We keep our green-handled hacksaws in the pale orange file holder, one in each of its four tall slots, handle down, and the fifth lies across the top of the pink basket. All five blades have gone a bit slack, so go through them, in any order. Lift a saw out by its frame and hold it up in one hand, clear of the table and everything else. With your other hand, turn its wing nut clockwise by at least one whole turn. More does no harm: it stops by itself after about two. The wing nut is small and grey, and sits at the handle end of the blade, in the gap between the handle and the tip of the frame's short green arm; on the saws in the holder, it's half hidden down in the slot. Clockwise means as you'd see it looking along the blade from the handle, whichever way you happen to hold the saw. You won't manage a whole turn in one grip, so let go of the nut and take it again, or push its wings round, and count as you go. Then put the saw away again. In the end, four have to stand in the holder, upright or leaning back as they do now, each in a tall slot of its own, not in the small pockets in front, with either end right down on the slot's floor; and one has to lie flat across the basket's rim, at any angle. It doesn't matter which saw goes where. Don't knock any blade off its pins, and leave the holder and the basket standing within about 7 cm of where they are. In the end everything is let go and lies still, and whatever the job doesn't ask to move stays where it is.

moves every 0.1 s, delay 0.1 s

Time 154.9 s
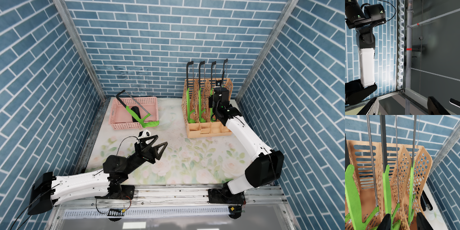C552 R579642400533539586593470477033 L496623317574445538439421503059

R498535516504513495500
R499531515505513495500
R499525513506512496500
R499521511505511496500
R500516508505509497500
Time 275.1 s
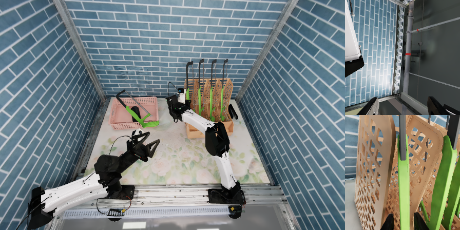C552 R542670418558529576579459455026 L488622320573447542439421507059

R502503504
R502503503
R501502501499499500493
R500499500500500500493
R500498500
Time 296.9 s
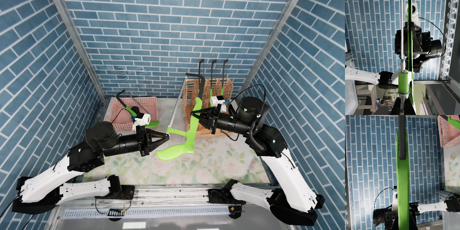C552 R523603333411523540523597495008 L502604309598504521504400498006

R502528500491501483493 L505531500504503519495
R502524500493500488493 L505524500503503513537
R501517499495500492493 L504516500503502508537
R500510499497499495493 L502509499503502504527
R500499498 L499502498503501502500
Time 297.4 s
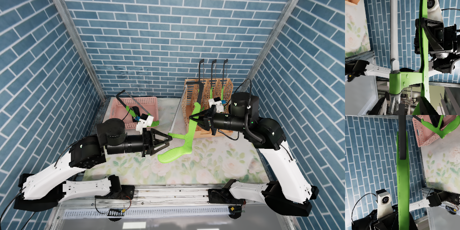C552 R524612334418542538539591484008 L505611309596520520521402497041

R500492497502499502493 L499501498
R500491498503499503493
R500497498504499508493 L497497500499500493512
R502500498505499514493 L496497500497500487512
R503504497507500521493 L495499500494500481513
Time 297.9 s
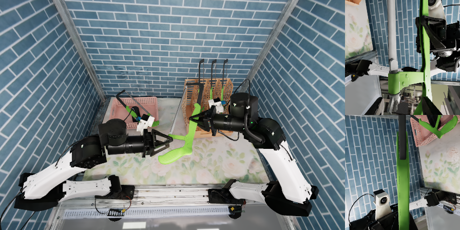C552 R525613332416539538537592487008 L505613308597519518520402495053

R502501498508500525493 L493493500492499476507
R500495502510500528493 L493488500491499473500
R498489504511500530493 L493485500491500471500
R498487505512501531493 L492486501491500471500
R498486503512501532493 L492488501490500471500
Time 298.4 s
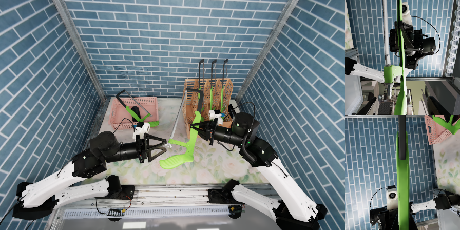C552 R525622331410515541512599491008 L500616307598494519494400503059

R500485502513501532493 L492486500490500470500
R501483501513501533493 L493484500490499469500
R502482501513502533493 L495483501490499468500
R502481499513502533493 L495483502491498469500
R505478498511503527493 L492481504492498474500
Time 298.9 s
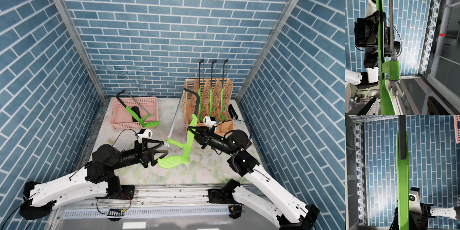C552 R523627332410487541486599499008 L500618307594471519469406513059

R508477499511504525493 L492482504493497477500
R509479501510504524493 L492484504493498478500
R508487502508504524493 L494492503492499479500
R507492502505504518493 L495495505493499484500
R508493501504504518493 L494494504493499484500
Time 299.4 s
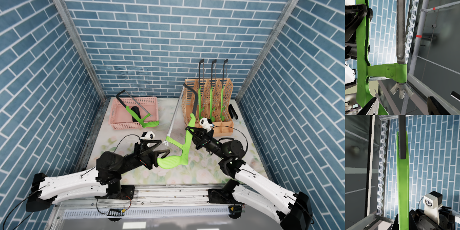C552 R521626333416463539463592508008 L500616307584451522447417518059

R509490500505504519493 L493492503494499482500
R509492501504503517493 L494495502494500486500
R509495502502503512493 L495498503495500490500
R511493501501503509493 L492495503496500493500
R511493500501503507493 L494498502497500495500
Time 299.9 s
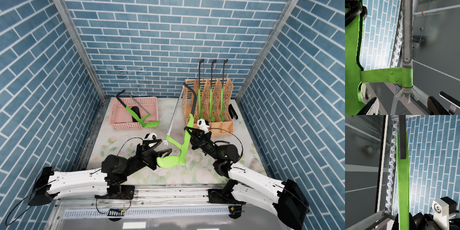C552 R521624332422450537452586514008 L499615308577442526437425520059

R508497502499503505493 L496501501497501497500
R507501503498503504493 L497503501497501498500
R505503504497502503493 L498503501497501499500
R503503503498501501493 L500503501
R501501502
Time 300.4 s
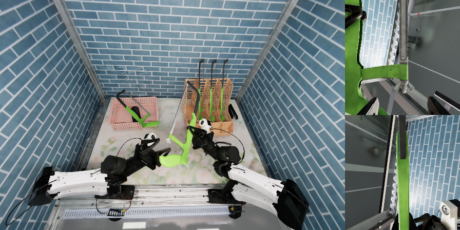C552 R522624333425447539448584514008 L498615308576441527435427522059

hold
hold
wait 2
R499501499500500500493 L505496501501500500491
R499501499500500501493 L509491502501500500491
R499501500 L511486503501500499490
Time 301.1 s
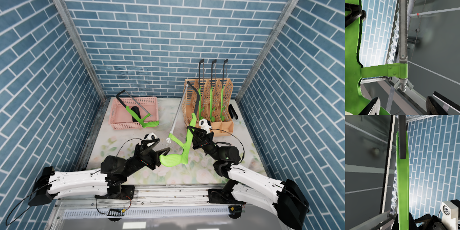C552 R523623333425447539448584514008 L499615308576441527435427522051

L513481504501500498495
R499503501 L507482502501500497491
R499503501 L502484500501500496493
R499502500 L498488500501500497500
R498502500 L499490500
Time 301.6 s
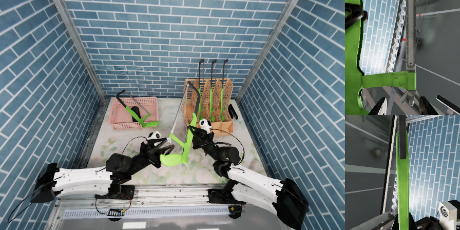C552 R523623333426446539447583515008 L503614309577442527436426523040

L499490500
L499490500
L499492500501500498494
L500496500501500499494
hold
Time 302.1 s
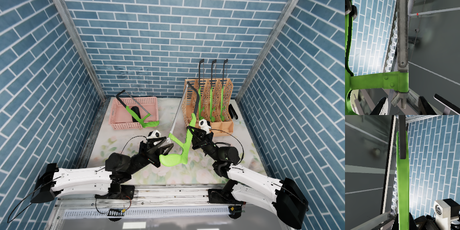C552 R522624333425446539447584514008 L502611309575440527435428522035

hold
L500498499
hold
L500499499501501500465
L499500499500500500465
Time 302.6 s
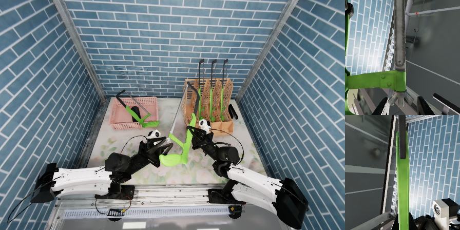C552 R522624333426446539447584514008 L503611309576440526435428522022

L498499500500500500478
L501502500500500501479
L501502501500500501479
R502496500499500494493 L501502500502500507490
R503493499497500488493 L502502500504500513490
R503489499494499480493 L502503500506500520490
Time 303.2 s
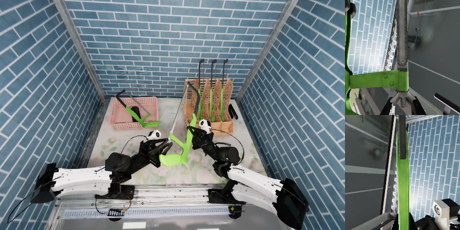C552 R523624332424449540449585513008 L503611309578443525438425522022

R502486499493498476493 L502502501508499524490
R500487500492498473493 L502505501508499526490
R500491500490498471493 L503509501508499528490
R499495500490498470493 L503513501508499529490
R500498500489498470493 L504516501508499530490
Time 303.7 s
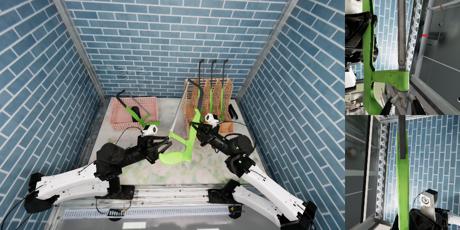C552 R525615332413475542475597507008 L503607308591463519461409513022

R499502500488498469493 L505520501508499532490
R498505500488498469493 L504522502508499532490
R499506500488499469493 L502520501509500531490
R500510500487499468493 L504524501509500532490
R500514500487500471493 L504526501508500530490
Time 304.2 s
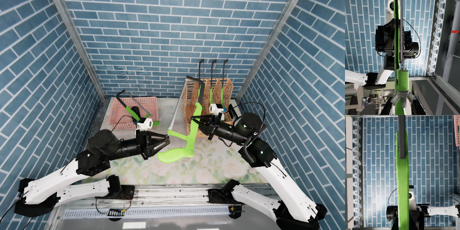C552 R524607332409507541507600499008 L503605308598491518490401502022

R501518501488500474493 L504526501507500527490
R502523501490501480493 L504527501505501521490
R502522500491501484493 L503524502503500516490
R502518500494501490493 L503517502503500510521
R502511499496501493493 L502509502502500505521
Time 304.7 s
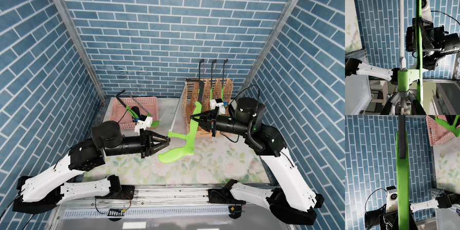C552 R524610332413530539528595490008 L504610308597513518514401498023

R502506499498501496493 L502503502503500502518
R501500497 L501502502
R500496496 L501502501
R499494496 L501502501
R500497495502498508493 L497501500498499494512
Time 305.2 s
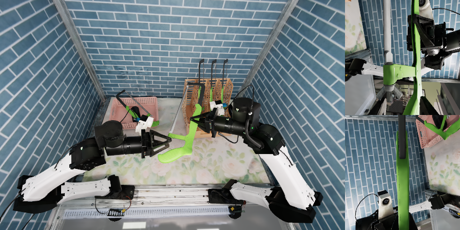C552 R525612333416535541532594487008 L504611308597514517515401496041

R502502495504498515493 L493500500496499487512
R503507495506498521493 L489501499493499481513
R503503497508499526493 L485496498491499475507
R500493500511500530493 L486489498491499471500
R498487502513500531493 L489487498491500470500
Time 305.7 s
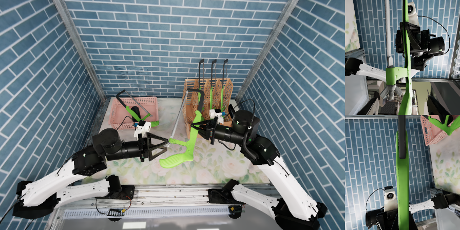C552 R526621331412522541519597488008 L501615308598502518502400501059

R499480502512500526493 L494486500492500476500
R500477501512500524493 L497487501493500478500
R502477500512501523493 L496485500494500479500
R503483498511501523493 L496489501493499478500
R504486499508501519493 L496490500494500482500
